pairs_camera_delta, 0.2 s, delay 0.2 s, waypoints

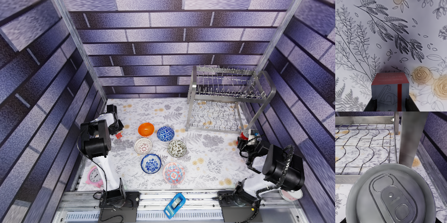R 486 173 915, 9 -44 90, 99 9 -6, 65. L -358 136 1005, -19 44 88, 80 -45 40, 32. Camera 884, -1 -64 -77

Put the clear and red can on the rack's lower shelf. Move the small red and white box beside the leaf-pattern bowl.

R: position x=-9 y=-9 z=-45 rotation rx=+2.3 ry=+3.3 rz=+3.1 grip=-41 | L: position x=+50 y=-29 z=-56 rotation rx=+0.5 ry=+5.7 rz=+5.6 grip=-3
